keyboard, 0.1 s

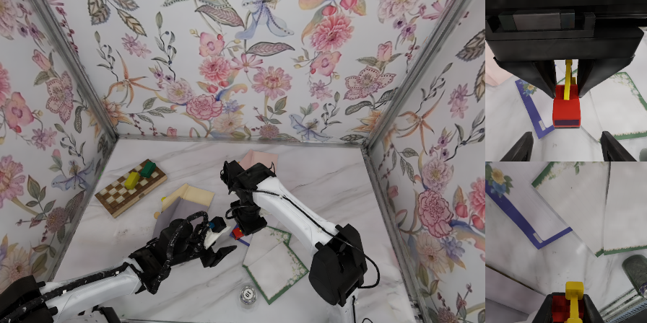R 15 728 320, -8 99 -7, 47 -2 -88, 27. L -38 731 291, 79 45 42, 47 0 -88, 64. Camera 861, 1 78 62, 100 -1 0

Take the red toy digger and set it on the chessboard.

R> x11 L> d3 f1 w1 x1
